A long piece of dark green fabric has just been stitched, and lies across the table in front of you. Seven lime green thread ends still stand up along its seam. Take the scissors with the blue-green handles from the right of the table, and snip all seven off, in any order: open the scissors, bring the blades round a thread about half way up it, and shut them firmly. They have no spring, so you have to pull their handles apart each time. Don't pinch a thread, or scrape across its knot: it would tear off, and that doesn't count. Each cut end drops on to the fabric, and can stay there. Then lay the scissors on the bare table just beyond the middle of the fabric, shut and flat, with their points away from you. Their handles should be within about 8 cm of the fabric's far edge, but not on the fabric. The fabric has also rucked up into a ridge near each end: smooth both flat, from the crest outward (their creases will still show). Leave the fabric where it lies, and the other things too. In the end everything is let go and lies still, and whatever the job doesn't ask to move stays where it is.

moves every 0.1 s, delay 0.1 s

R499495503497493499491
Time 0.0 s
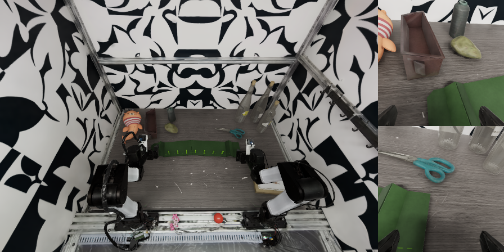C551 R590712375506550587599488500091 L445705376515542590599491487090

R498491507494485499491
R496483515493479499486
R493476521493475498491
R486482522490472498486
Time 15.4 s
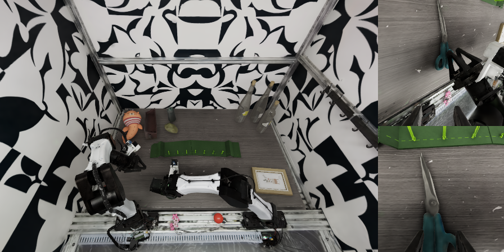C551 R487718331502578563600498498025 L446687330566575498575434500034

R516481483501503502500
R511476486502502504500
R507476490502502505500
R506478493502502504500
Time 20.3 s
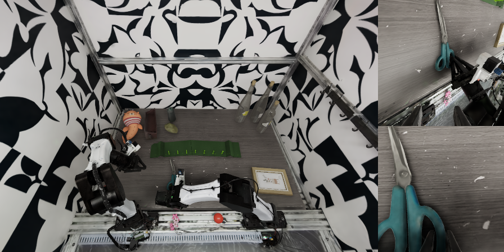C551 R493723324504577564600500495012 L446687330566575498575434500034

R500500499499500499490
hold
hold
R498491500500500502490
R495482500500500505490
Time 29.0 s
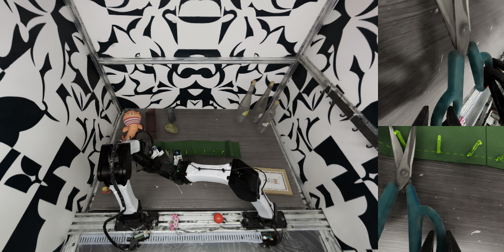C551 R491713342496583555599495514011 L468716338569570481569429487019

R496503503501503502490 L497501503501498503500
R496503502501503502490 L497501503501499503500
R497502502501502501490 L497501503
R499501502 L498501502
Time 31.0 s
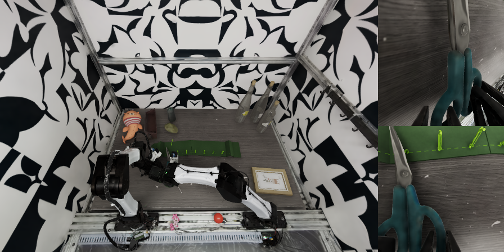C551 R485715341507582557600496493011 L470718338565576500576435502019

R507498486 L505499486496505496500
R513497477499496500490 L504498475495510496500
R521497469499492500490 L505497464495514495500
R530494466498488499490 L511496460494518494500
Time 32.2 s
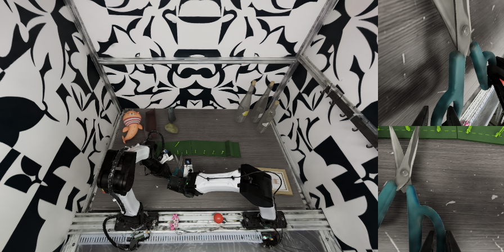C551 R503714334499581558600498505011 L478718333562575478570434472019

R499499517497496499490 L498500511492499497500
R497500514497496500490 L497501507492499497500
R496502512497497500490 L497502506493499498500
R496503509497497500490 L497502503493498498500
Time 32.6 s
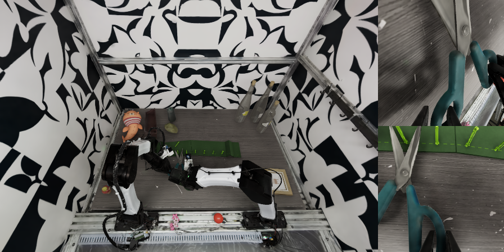C551 R503714339499581558600497507011 L478717339563574477569433471019

R495502508497498500490 L497502502493498498500
R496503507497498501490 L497502501493498498500
R494503505497501500490 L500503500493495499500
R493503503497505500490 L502502498493491499500
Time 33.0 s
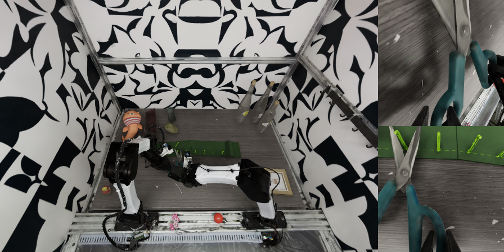C551 R502714342499581558600497506011 L477717341563574477569433472019

R494503502497504500490 L503502496493492499500
R497502500 L503502495493494498500
L503500494494496498500
L503500493494497498500
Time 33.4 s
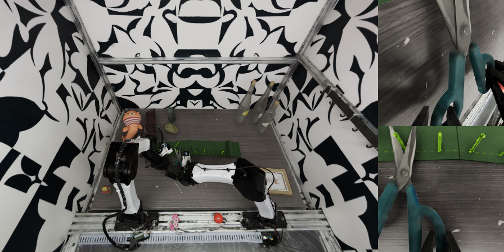C551 R501715342501582557600497502011 L477718342563574479570433476019

L503500493494497498500
L503500493494497498500
L503500494494497498500
L502500495495497498500
L501500495496498499500
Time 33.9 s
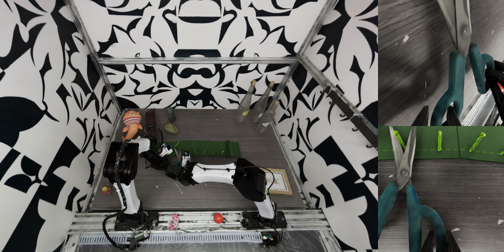C551 R501715342501583556600497502011 L477718341564574478570432478019

L501500496497499499500
L501500497
L500500498
L500500498
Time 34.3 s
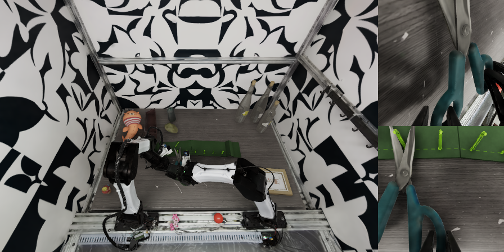C551 R501715342501583556600497503011 L478718341565573478570431481019

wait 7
R496499499501507500490 L504499497500494500500
R491499497501513499490 L508499495500489501500
R488499496501517499490 L511499494500483502500
R488500497503519500490 L513498497502480504500
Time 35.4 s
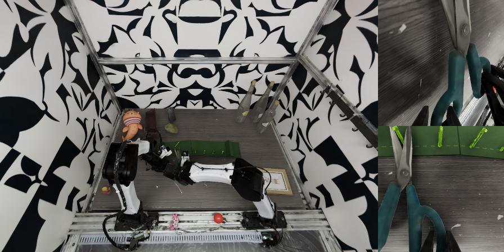C551 R498715340507585553600494495011 L479718338568572484572431494019

R495499499504515500490 L514498500503483504500
R501499502505510500490 L514499503504487503500
R504498499505506500490 L507499501505498502500
R504498493505505501490 L501499497505506501500
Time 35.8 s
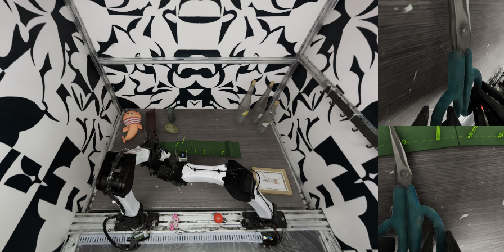C551 R497715339512585552599493488011 L482718337568573491573432502019

R509498482505500502490 L499498485505512500500
R516497474505496502490 L499497475504516500500
R525494471505493502490 L504495471504519499500
R530492472504491501490 L509493472503520498500
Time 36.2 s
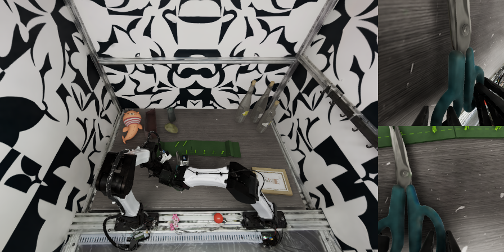C551 R500715332508584554600496492011 L482719331566573483573432493019

R533493483503492501490 L513494484504519498500
R533494492503494501490 L515495494504519498500
R529496502503497501490 L515497507504516499500
R526498509 L515499513503514499500
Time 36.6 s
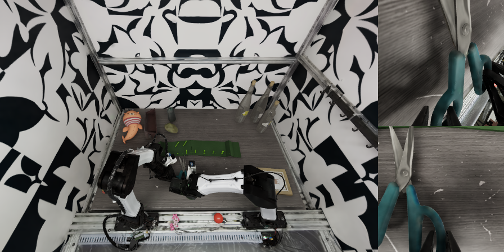C551 R510714327502584555600497500011 L486717327564571472568430478019

R515499521 L508500524503509500500
R508500531 L502501532503505500500
R502501535 L498501535502503501500
R497502535 L495503534502502501500
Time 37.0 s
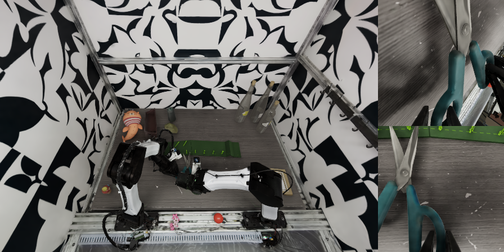C551 R514714335503583556600497500011 L489717336563571468566429473019

R493503525501503500490 L495503523502498502500
R490504515501507500490 L497503513502494502500
R488503505501513500490 L502502502501489503500
R488502500501517500490 L508501498502485504500
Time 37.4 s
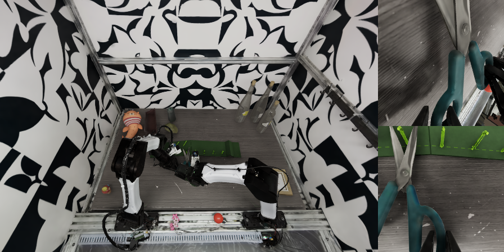C551 R512714341506584555600495497011 L489718341565570470566429478019

R489500498502520500490 L511499497503482505500
R492499498503520500490 L515498498504481505500
R498499500504516499490 L516499500504484504500
R502500503505511499490 L514500503505487503500
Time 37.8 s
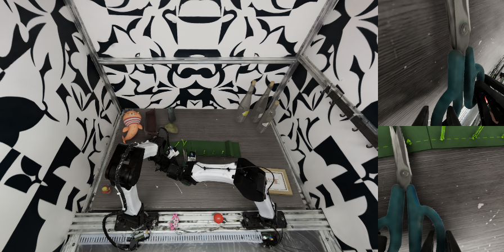C551 R507715339515585551598494481011 L491718338567572483572431496019

R505499498505507499490 L507499500506498502500
R504498493506505500490 L501499496506506501500
R508497482506500501490 L498497486505512501500
R514497474506496502490 L497497476505515500500
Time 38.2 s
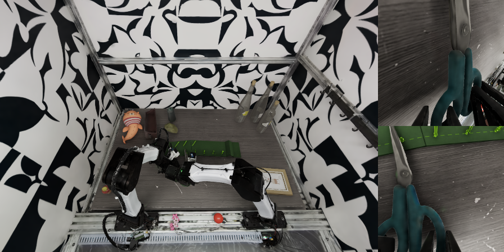C551 R508715336515584552598495480011 L492718336566573482573432492019

R522494470505492502490 L501496472505519499500
R528492470504491501490 L506494472504520498500
R532492482504492500490 L511494485504519498500
R533494492504494501490 L514495496504519499500
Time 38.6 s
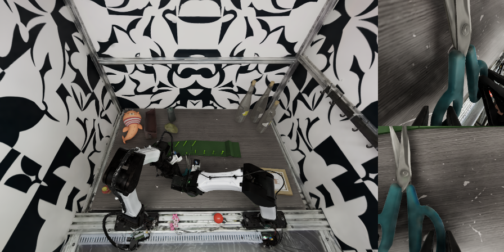C551 R516714327508584554599497490011 L494718328563572470569431478019

R530496502503497501490 L517497508504516499500
R527498509503499500490 L517499514504514499500
R517499519 L510500522504509500500
R510500524 L504501525503506500500
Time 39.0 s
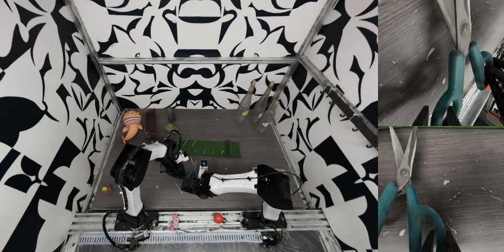C551 R523714329507584554600497492011 L499717331560571463565430470019

R505501525 L500502525503504501500
R502501522 L498502520503503501500
R500502518 L497503516502503501500
R499503515 L497504513502502502500
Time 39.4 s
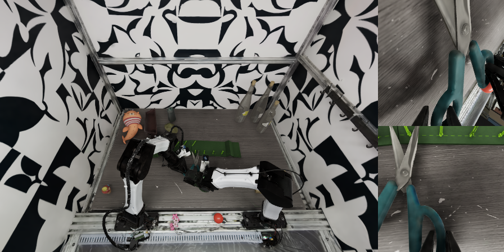C551 R524713336507583555600497492011 L500717338560571463563429468019

R499503513 L497504512502502502500
R498504512 L496504511502502502500
R497504512 L496504511
R495504511501505501490 L498503509502498502500
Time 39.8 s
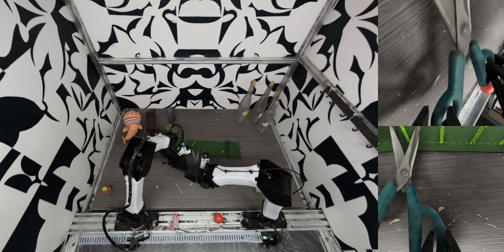C551 R525714339507583555600496493011 L500717342560570463563429468019

R492503509501508500490 L501503506502494502500
R494503507501508500490 L501503504502495502500
R496502504502506501490 L501502503502497502500
R499500503502504501490 L500499503503499502500
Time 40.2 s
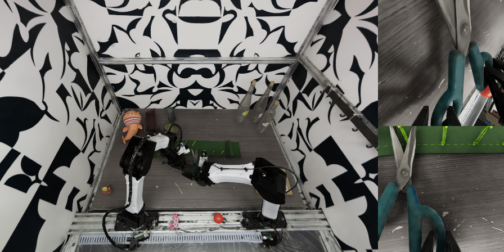C551 R523715341510584554599495489011 L499718343562570464564429472019

R500500503502504501490 L500499503503499502500
R500500503503504501490 L500499503503499502500
R500500503503504501490 L500499503503499502500
R500500503502504501490 L500499503503499502500
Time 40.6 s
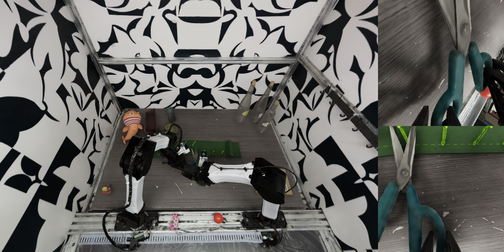C551 R523715341510584554599496489011 L499718343562570465565429473019

R500500503502503501490 L500500503503500502500
R501500502502502500490 L500500503503501501500
R502500501 L500501502503501501500
R502500501 L499501502
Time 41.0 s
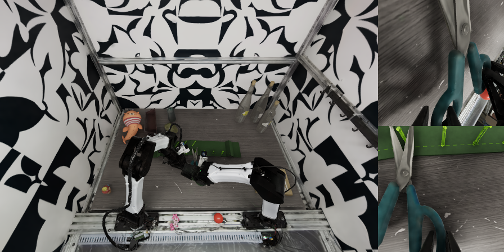C551 R522715341510583555599497487011 L500718343562571466566430472019

L499501501
L498502500
L498502500
L498502500
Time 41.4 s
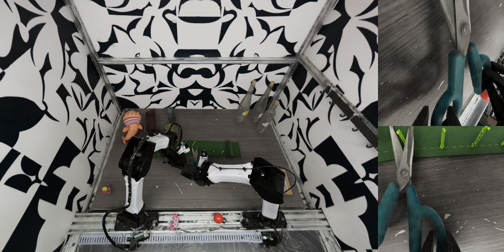C551 R522715341510583555599497486011 L500718343562572467566430472019

L498502499
R498501499500505499490 L504501497500494501500
R495501498500511498490 L508501495500488502500
R493500498500515498490 L512500493500482502500
R494498498500516498490 L516498494500480502500
R501497499500511497490 L517498496500483501500
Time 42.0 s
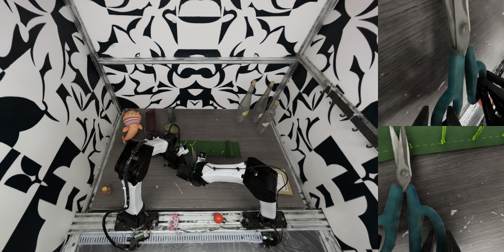C551 R518716340516583554597498475011 L501718341563574477572433482019

R505497500500507497490 L517498497499486500500
R507497494500503497490 L510498493499497498500
R504497488 L503498488498505498500
R507496477500497500490 L498497478497511498500
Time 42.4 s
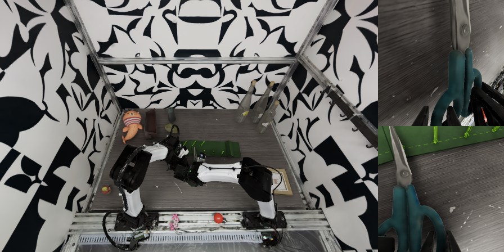C551 R519715339520582553595497469011 L503718340564575483574434484019

R511495468500492500490 L496496468496514497500
R521494464499489500490 L501495464495517497500
R526491464498487499490 L505492464495518496500
R531492475498489499490 L512492476495518496500
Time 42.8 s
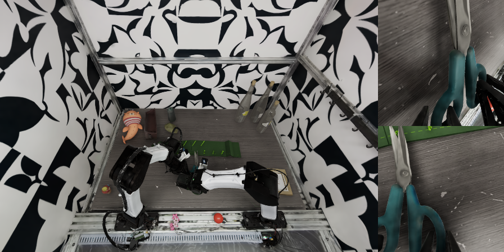C551 R523715330515582555597498476011 L503718333561575475570434472019

R531493484498490500490 L515493486495518497500
R530495495498493500490 L518495497494516498500
R528498501498495499490 L518499502494513498500
R518500516498496499490 L513501513494508498500
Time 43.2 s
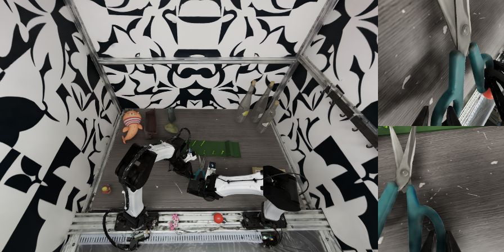C551 R533714327512582557598499481011 L509717332556575465564434460019

R510501526498496499490 L507502521493504498500
R505501532498496499490 L503502526493502498500
R502502532497495499490 L500503525493501499500
R497503521497499499490 L499503513493497499500
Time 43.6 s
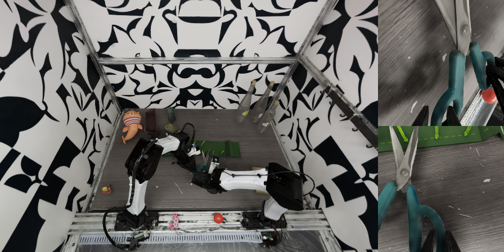C551 R536714338513581558598498481011 L512717344556575464561434457019

R493504512496502499490 L499504503492493500500
R488503503496508499490 L502504492492488501500
R488502498496513499490 L508502487492484501500
R489499496497515499490 L511499486494480501500
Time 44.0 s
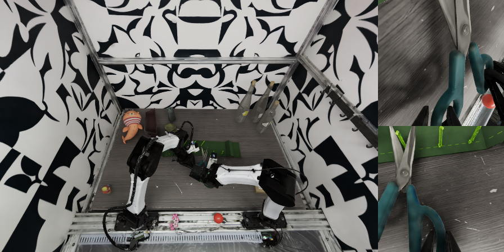C551 R533715340517582555597497474011 L511719345559574468565433465019

R492497495498516499490 L515497486495478501500
R498498496499512498490 L517497488495481500500
R502498498499507498490 L516498491496485500500
R504497492499503498490 L510498489496496498500
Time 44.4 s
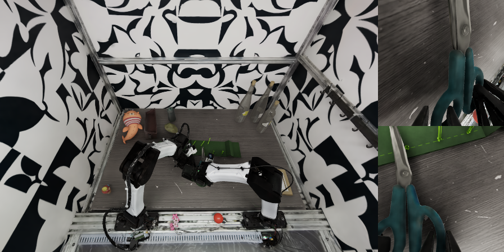C551 R529715339524582552592497462011 L514718342562576480573435479019

R504496486 L502497486496505497500
R506495475499496499490 L497496476495511497500
R510495466499492500490 L494496467495515497500
R518494462499489500490 L498495463494518497500
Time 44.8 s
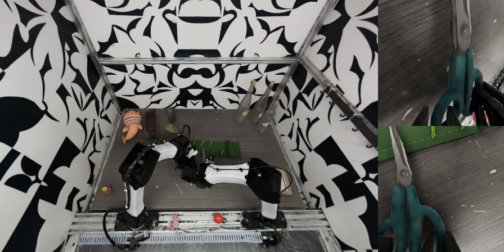C551 R530716335523582552593498462011 L513719338560576476571435473019

R524492463499487500490 L503493464494518497500
R529492475499489500490 L510493477494518497500
R532494485499491500490 L515494488494518497500
R530496497499494499490 L519496498493515497500
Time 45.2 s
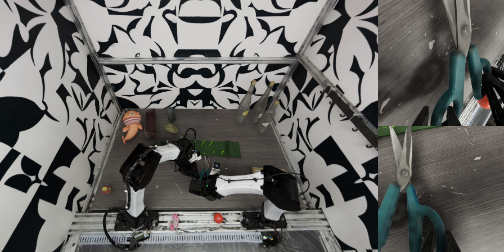C551 R538714326517582555596499473011 L516717331555576465564435459019

R527499503498495499490 L519500502493513498500
R518500514498496499490 L513501510493508498500
R512501520498496499490 L508501514493504499500
R506501521498496499490 L504502514492502499500
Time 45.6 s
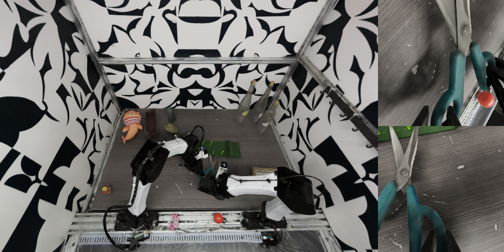C551 R545714330517582555596499473011 L522717337552575460559434453019

R503502518498495499490 L501503511492502499500
R502502514497495500490 L500504507492502499500
R502503511497495499490 L499504504492501499500
R501504508497496500490 L499504501492501500500
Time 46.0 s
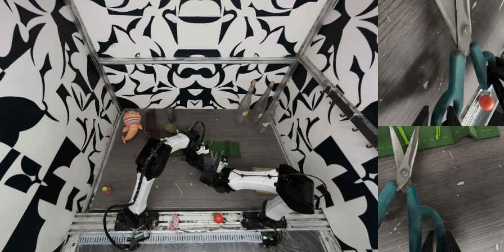C551 R546714336517581556596498473011 L522717343552575460558434452019

R501504507497496500490 L499505500492501500500
R501505506497497500490 L499505499491500500500
R497505505496500500490 L500505497491497500500
R495505504496504500490 L501506495491493500500
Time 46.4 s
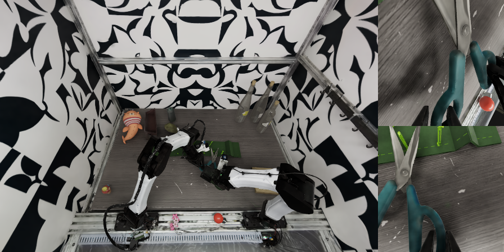C551 R547714338517581556596498474011 L523717346552575460558434452019

R495505503496504500490 L501505493491493500500
R497503501497502500490 L502504492492495500500
L501500492493497500500
L501499493493497500500
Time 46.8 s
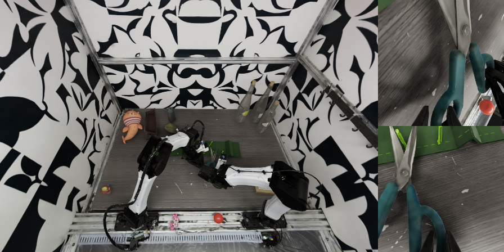C551 R546715339519582555596498471011 L523718346554575461559434455019

L501499493493497500500
L501499493493497500500
L501499493493498500500
L500500494494498500500
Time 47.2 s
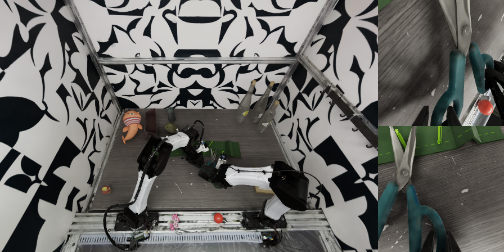C551 R546715339519582554595497470011 L523718346554574460560433457019

L500500494495499500500
L499501495496500500500
L499501495497500500500
L499501496
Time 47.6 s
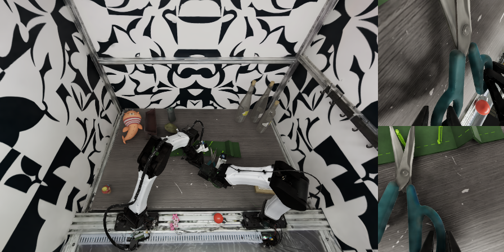C551 R545715339519582554595498470011 L523718345555573460561432459019

L499501496
L499501497
L499501497
L499501497
L499501498
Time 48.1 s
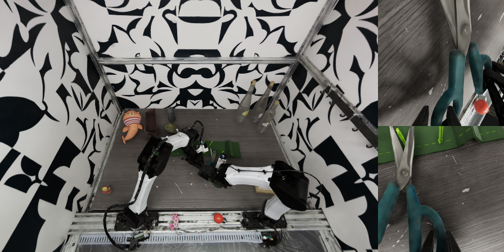C551 R545715339518583553596498471011 L523718345555573459561432460019

hold
hold
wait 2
R497499500500506499490 L504500497500494501500
R494499500500512499490 L508500495500488501500
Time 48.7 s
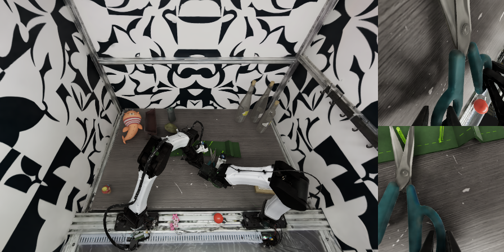C551 R545715339519583552596497471011 L523718344555572458561431461019

R490499501501516499490 L511499494501482502500
R490498503503519499490 L514496497504479504500
R496497503504516499490 L516495499505481504500
R500497504505511500490 L515496501505484503500
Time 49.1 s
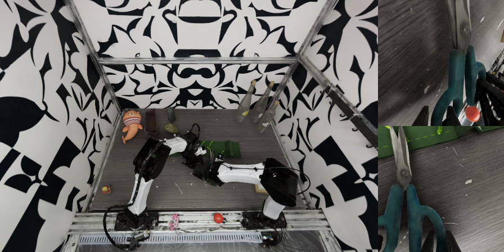C551 R541715338526584547592494460011 L524719341561571466568431476019

R502497498505507500490 L509496499505495502500
R501497492505505500490 L501496496505504500500
R502496481505500500490 L496496487505510500500
R505495471505496501490 L493495478505514499500
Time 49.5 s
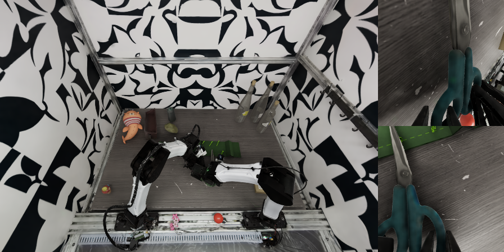C551 R541715335527584546590494457011 L525718338561572467569431477019

R514494468505492501490 L497494476505516499500
R520492469505491501490 L501492477505518498500
R525493481505493501490 L510492490505518498500
R529495491504495501490 L515493501505518498500
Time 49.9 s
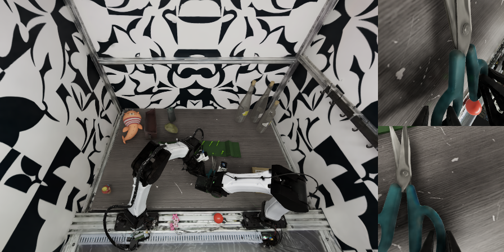C551 R546714324520584550594497467011 L525717330555571457563430465019

R531498502504498500490 L519497512505516499500
R529500507503499499490 L520501516505513499500
R521501520503499499490 L515502526505508499500
R515502530503500499490 L511503534504505499500
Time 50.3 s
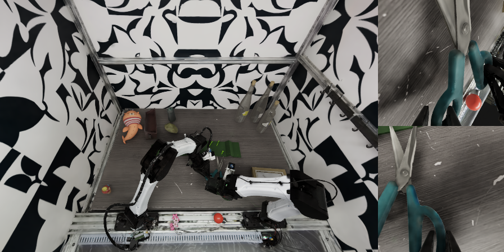C551 R555714326518584551595498469011 L531717334550571450556430457019

R510503536503499499490 L508504538504503500500
R507504536502499499490 L505504537504503500500
R500504527502502499490 L502504525504499501500
R495505518502505499490 L501504514503495502500
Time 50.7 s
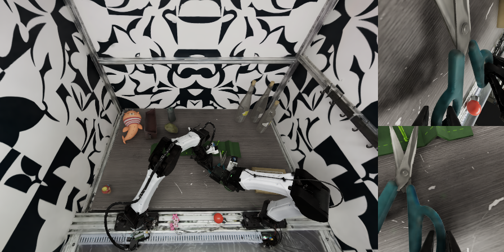C551 R558714336520583552595497468011 L535718344551570450554429456018

R488503509501511499490 L502503503503489503500
R487501505501517499490 L506500498503484503500
R488498504503520499490 L510496498505480504500
R491496504505521499490 L515494498507479504500
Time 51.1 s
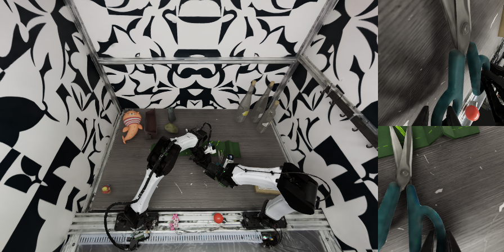C551 R553715337526585546591494459011 L534719342557569456562429468018

R499497503505517499490 L518495500508482504500
R502497504505512499490 L518496501508485503500
R505495505505508499490 L514494504507492501500
R504493505505506498490 L509493507507496501500
